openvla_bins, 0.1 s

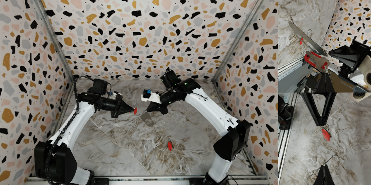R 50 88 749, -70 50 51, -2 -73 68, 2. L -39 82 731, 89 23 40, 40 -82 -42, 2. Camera 875, 2 -64 -77

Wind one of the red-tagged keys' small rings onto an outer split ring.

128 128 128 128 128 128 0 130 128 128 127 128 128 0
